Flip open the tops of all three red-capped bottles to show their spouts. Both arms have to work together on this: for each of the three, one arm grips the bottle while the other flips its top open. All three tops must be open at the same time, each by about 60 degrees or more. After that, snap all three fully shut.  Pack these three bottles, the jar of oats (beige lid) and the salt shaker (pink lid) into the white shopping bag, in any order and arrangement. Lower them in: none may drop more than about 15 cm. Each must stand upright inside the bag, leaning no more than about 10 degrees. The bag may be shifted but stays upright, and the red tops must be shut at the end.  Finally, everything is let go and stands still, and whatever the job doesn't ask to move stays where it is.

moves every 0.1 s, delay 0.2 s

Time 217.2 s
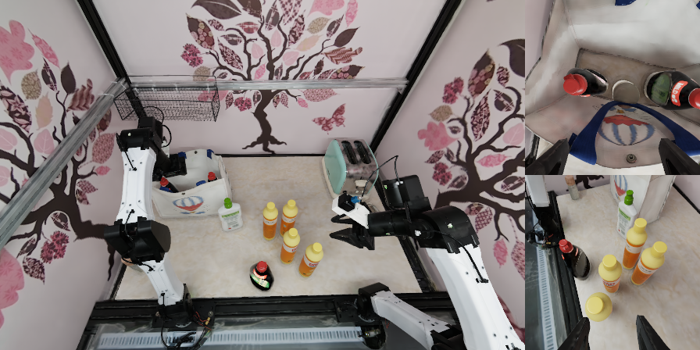C549 R545635317428565524532501595044 L416646374492594532597499526079

L499509504497502500500
L498509504498502500500
L498507503
L499504502
L498501502
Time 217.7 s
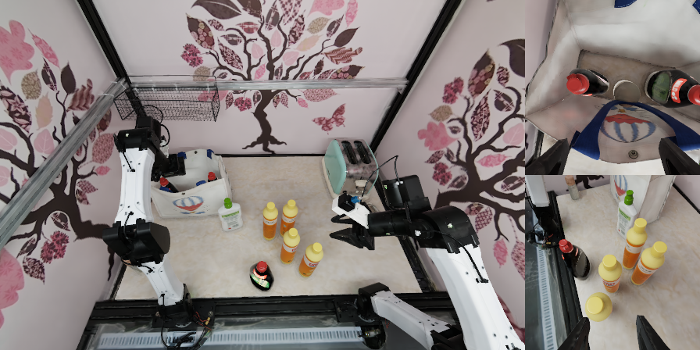C549 R545635317428565524532501595044 L415647373493595532597500524079

L498501502
L498501502
L499501502
hold
hold
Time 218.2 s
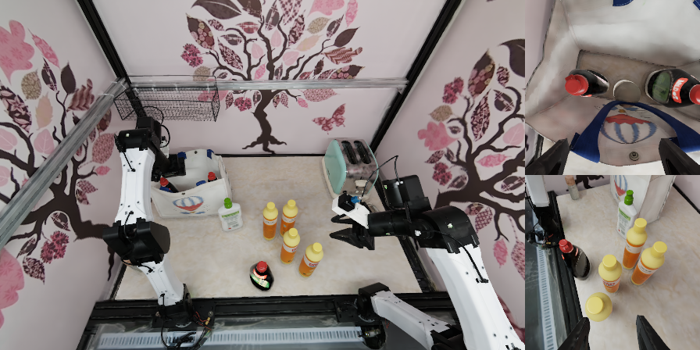C549 R545635317428565524532501595044 L415647374493595532597500523079

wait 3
L493495487502500500500
L486490475504501501500
L481482464506502501500
L487473471509503502500
L488476472511504502500
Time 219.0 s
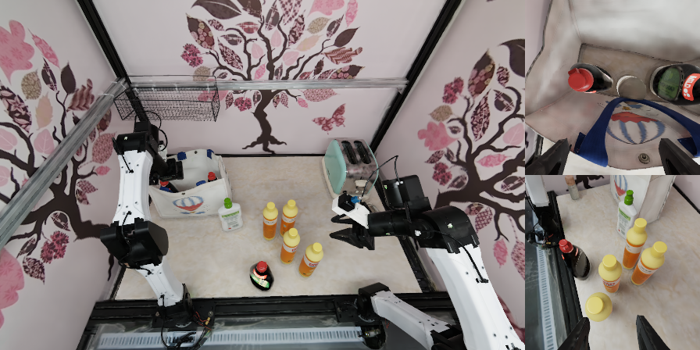C549 R545635317428565524532501595044 L412650370494596529597499524079

L487489471509505502500
L482499465507505501500
L486495475507505502500
L488496478509506503500
L488500478510506503500
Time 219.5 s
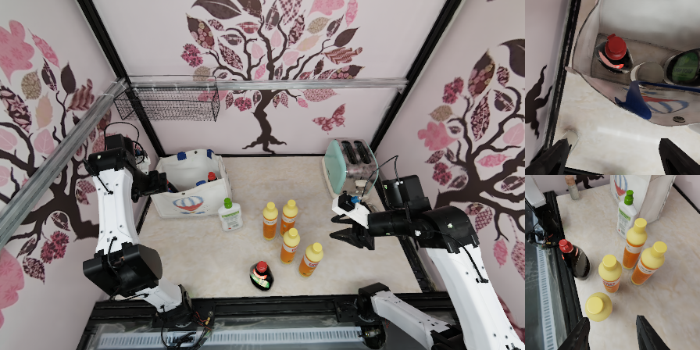C549 R545635317428565524532501595044 L404648356493594534597498524079

L485507471509505502500
L488500479508505502500
L490501482509506503500
L490506482509507503500
L487513473509505503500
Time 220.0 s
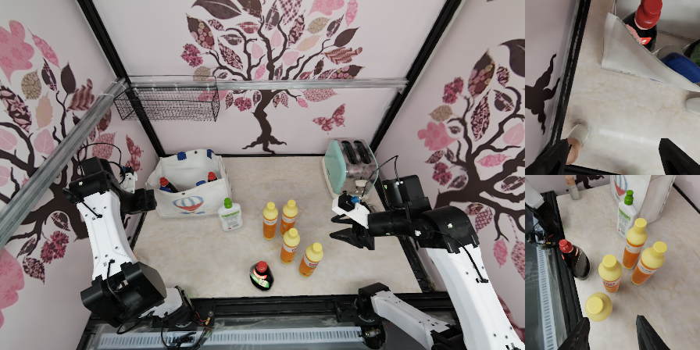C549 R545635317428565524532501595044 L397653344493592539597497523079

L491505481508505503500
L492504484509506504495
L491508484509507505495
L489516476509505504500
L492508483508505504500
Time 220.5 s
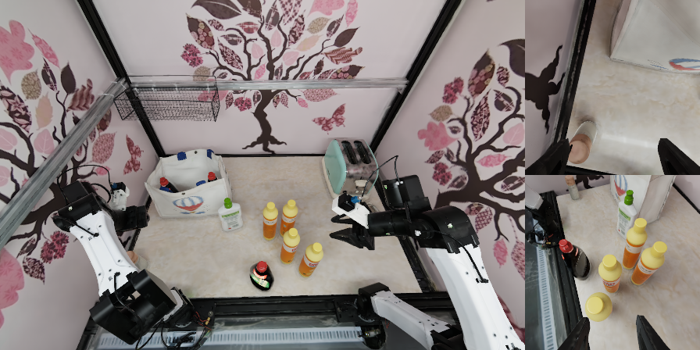C549 R545635317428565524532501595044 L391660334493590543597496523076

L493507485509506505500
L492509485509506506500
L491516478509505505500
L494510485508505505500
L495506490508506506500
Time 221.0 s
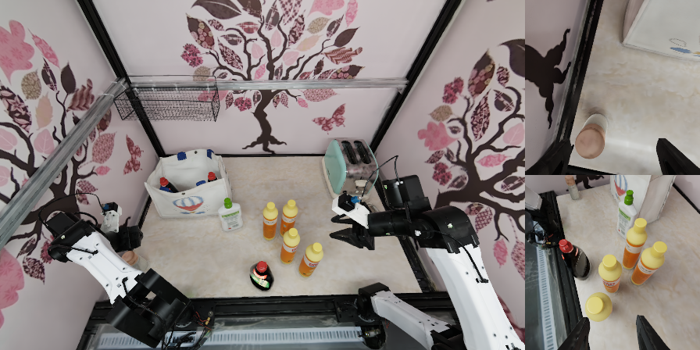C549 R545635317428565524532501595044 L386670323492588547597496524074

L496503494508507506500
L497504492507505505500
L498503494506505505500
L500501496506505505500
L500499498506504504500
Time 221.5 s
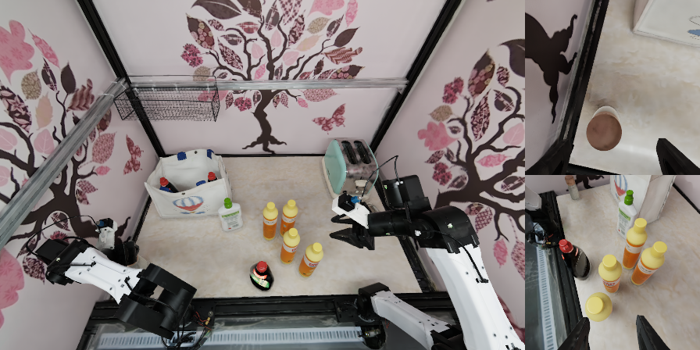C549 R545635317428565524532501595044 L383677316491586551597497523074

L500497499506504504500
L500497500505503503500
L501498499505503503500
L501499499505503503500
L502498500504503502500
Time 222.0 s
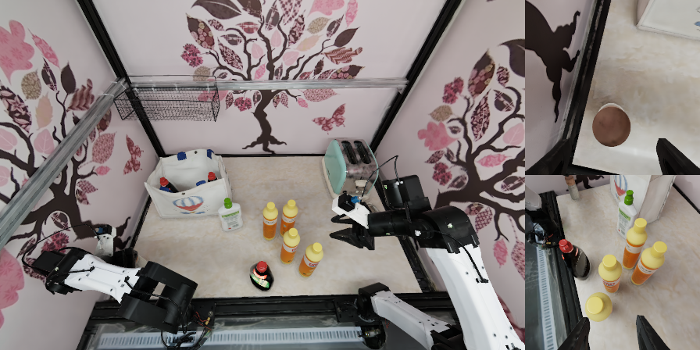C549 R545635317428565524532501595044 L382680313489584553598499522074

L503495503504503502500
L503494504504503502500
L503494504504502501500
L504494504503502501500
L504494504503502501500
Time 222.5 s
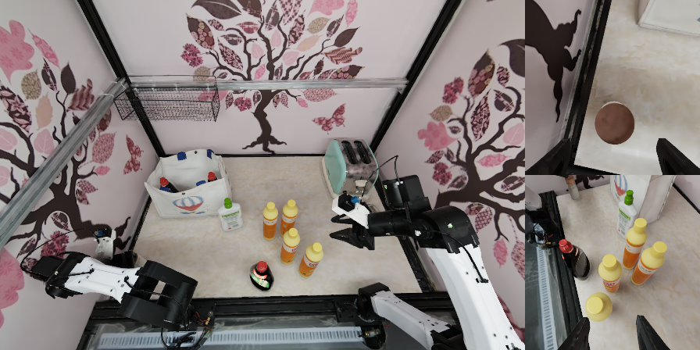C549 R545635317428565524532501595044 L381681312489583554598500521074

L503495503503502501500
L503496503
L503498502
L502499500
hold
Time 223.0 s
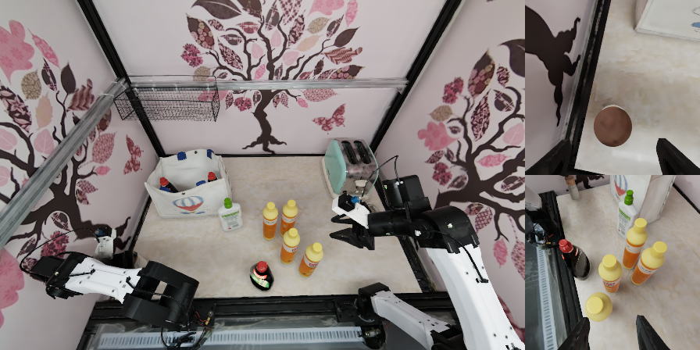C549 R545635317428565524532501595044 L382679313489581557598500519074

hold
hold
hold
hold
hold
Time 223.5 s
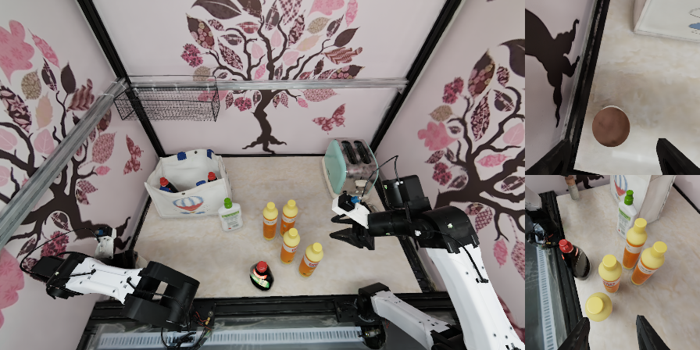C549 R545635317428565524532501595044 L382679313489581557598500519074

hold
L498509503
L497516507
L496519509
L493517510
L491514509
L491512508
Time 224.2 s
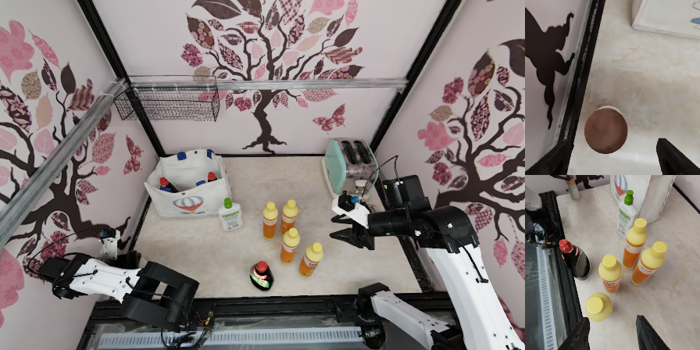C549 R545635317428565524532501595044 L383684314491581557598498518074

L492509506
L492508505
L493509504
L494510505
L495511505
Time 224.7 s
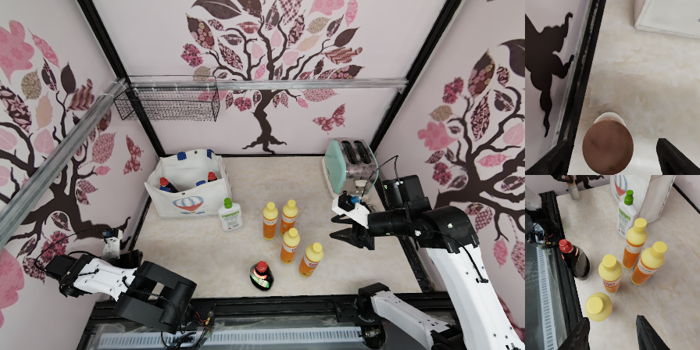C549 R545635317428565524532501595044 L382687316490581558598499519074

L494509504
L494507503498498501500
L494505502498498501500
L495504501497498501500
L496504501497499501500
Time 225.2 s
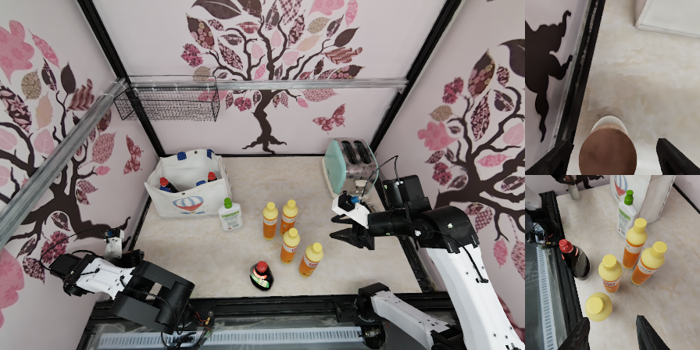C549 R545635317428565524532501595044 L382689317490580559598499519074

L496504500
L496504500
L496503500
L497501500
hold
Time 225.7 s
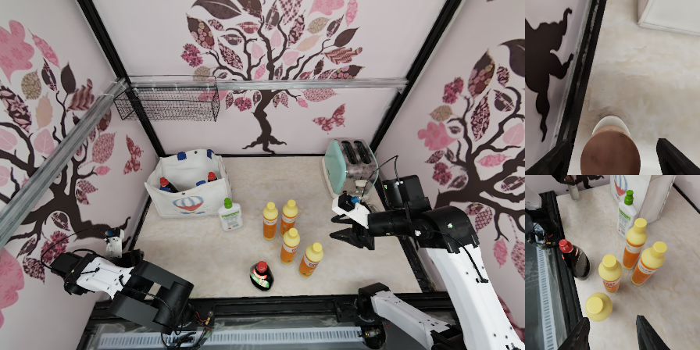C549 R545635317428565524532501595044 L381690317489581557598499519074

hold
hold
L500500501501500500460
L500500501501500500460
L500500501501500499460
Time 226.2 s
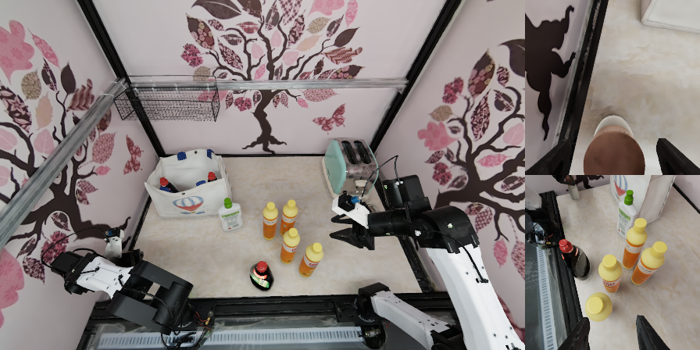C549 R545635317428565524532501595044 L380691317489582556598500520064

L501500501501500499460
L501500501501500499460
L501500501501500499460
hold
hold
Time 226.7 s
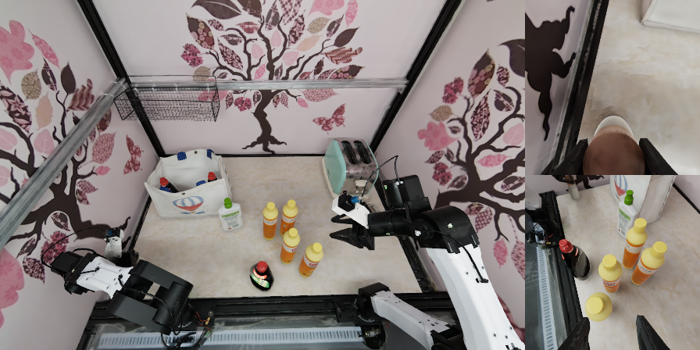C549 R545635317428565524532501595044 L380690317488582556598500520044

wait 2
L501491500
L501482500
L504465504500501500490
L505449508501503502490
L508436516503506505490
L514431519504508506490
L520432522504509505490
L522433523504510504490
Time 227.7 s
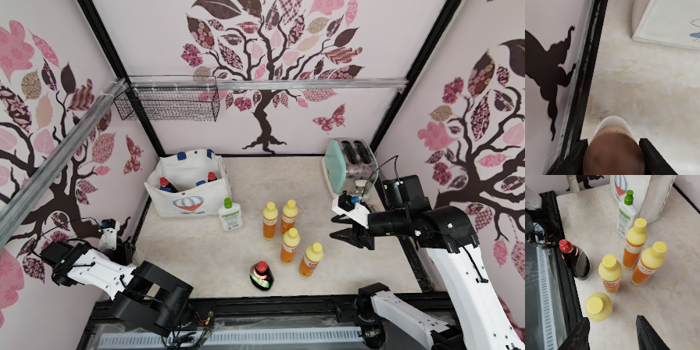C549 R545635317428565524532501595044 L382678320491582557599499516044

L523435524505511503490
L522436524505511503490
L521438526505512502490
L521439528506513501490
L521439530507514501490
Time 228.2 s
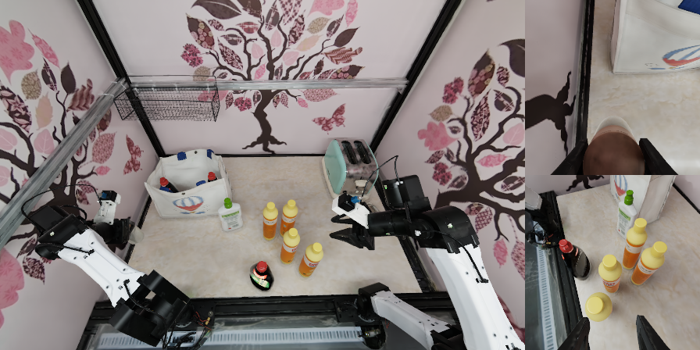C549 R545635317428565524532501595044 L388654331496578562600505501044

L523440530507515501490
L526442533507516501490
L528444535507516501490
L529454534506515501490
L528464531505513500490
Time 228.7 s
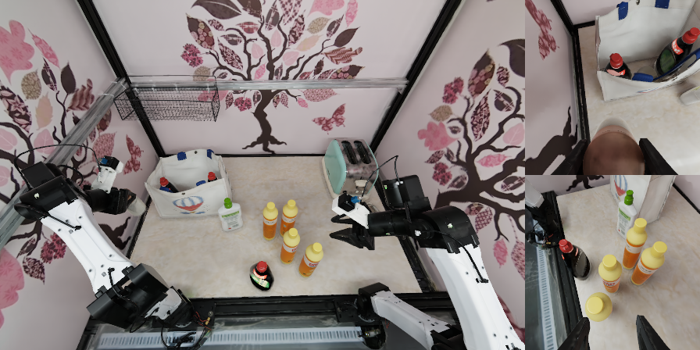C549 R545635317428565524532501595044 L394632346507575566598507481044

L526472526504511500490
L525479528503511500490
L525484530503511501490
L524489530503510501490
L516491520503507501490
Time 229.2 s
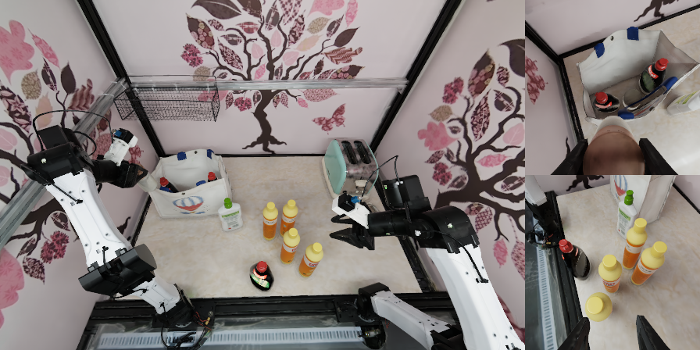C549 R545635317428565524532501595044 L404622360519573566593508464044

L511494515503505502490
L509494512503504503490
L509495513503504503490
L508495513504504503490
L505495511504502503490
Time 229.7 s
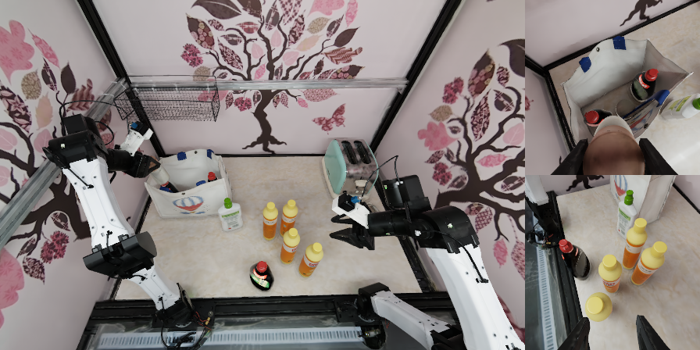C549 R545635317428565524532501595044 L410624369527574562589505455044

L502494509504502504490
L502494510504502504490
L501495512504502504490
L501494511505502504490
L501491509505501505490
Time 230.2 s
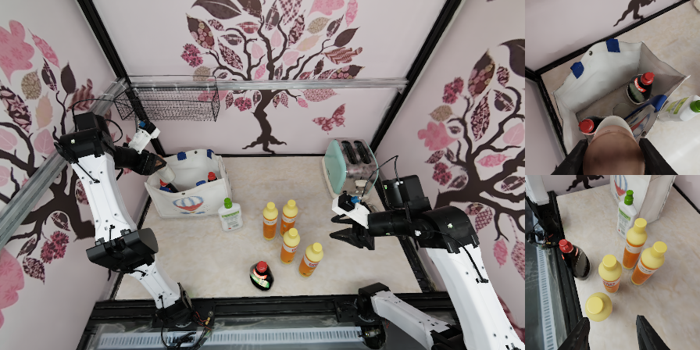C549 R545635317428565524532501595044 L413626373531574559587503451043

L500489506506501505490
L499488505506500505490
L497488504506500505490
L497488504506500505490
L497488504506500505490
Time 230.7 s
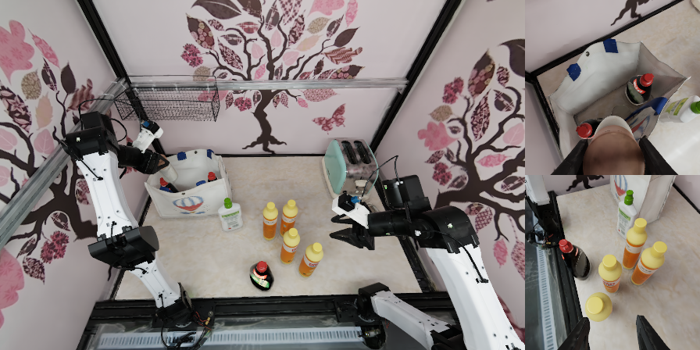C549 R545635317428565524532501595044 L414627374532575558586502450043

L497488504506500505490
L498489504506500504490
L499492503504500503490
L499494501503500502490
L500495499
L500496499
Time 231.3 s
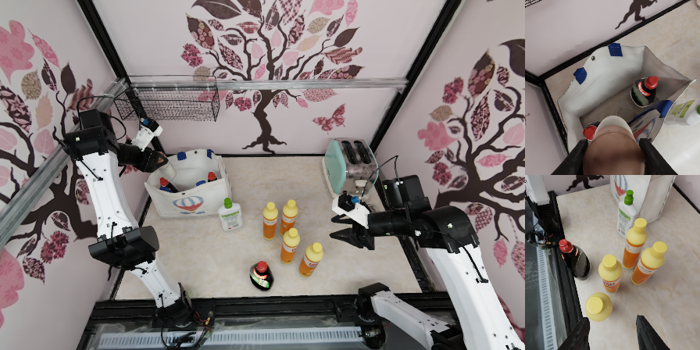C549 R545635317428565524532501595044 L413626376529574561586507450043

L501497498
L501497498
L501497498
L501498497
L501498497
L501498498
hold
L500503500
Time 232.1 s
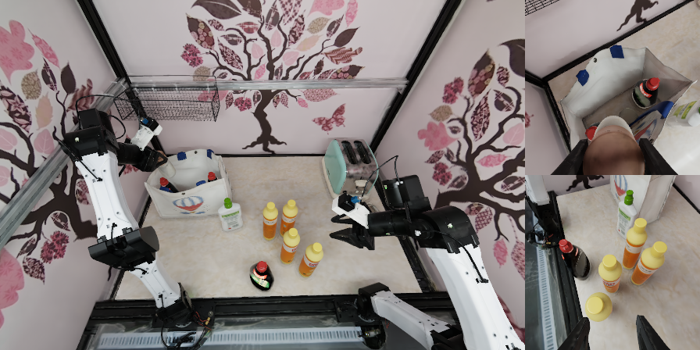C549 R545635317428565524532501595044 L413624375528573562586509450043

L500503501
L500503501
L500502501
L500502501
L505513509497503499490
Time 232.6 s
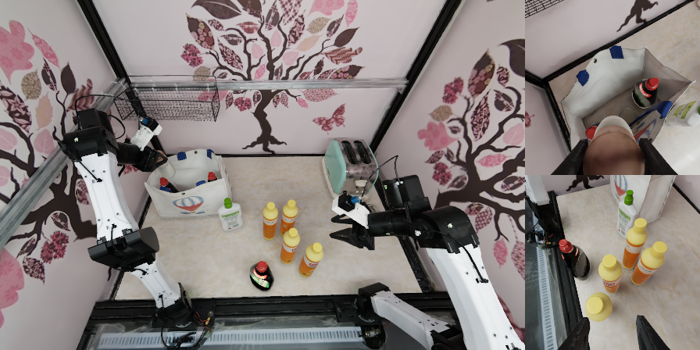C549 R545635317428565524532501595044 L413624375528573562586509450043

L509524519495505499490
L511530523495506499490
L510538528494506500490
L509541530494505500490
L507534528496505501490
L508535529496505501490
L509537528496505501490
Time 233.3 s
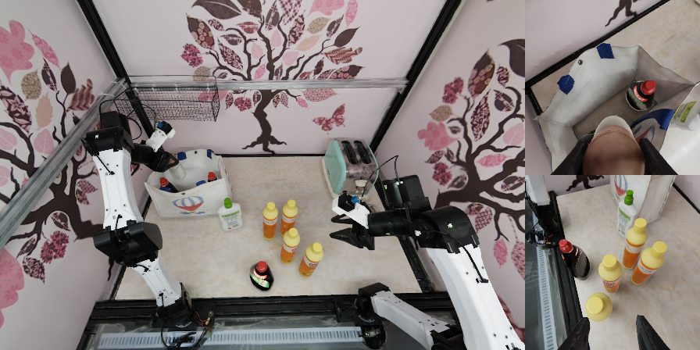C549 R545635317428565524532501595044 L419634382534576555582505443044

L508536525496505501490
L510539524495505501490
L510540525496505501490
L508536521496504501490
L509536520496504501490
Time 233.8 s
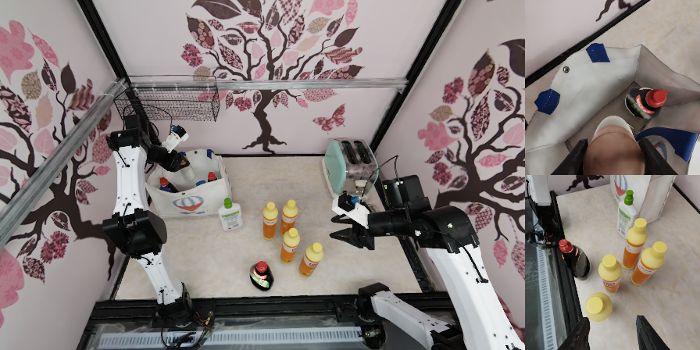C549 R545635317428565524532501595044 L424645391537578550578503438044

L508536519496504501490
L508539518496504501490
L509543517496505501490
L506546513496504501490
L504547510497503501490
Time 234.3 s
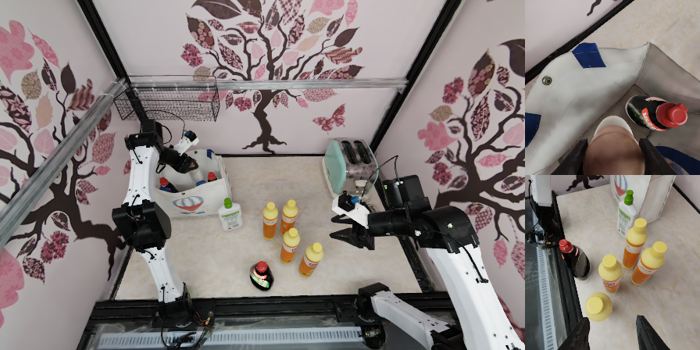C549 R545635317428565524532501595044 L429656397539580545575501433044

L501546507
L499544506
L498539506
L498532506
L499520506503501501490
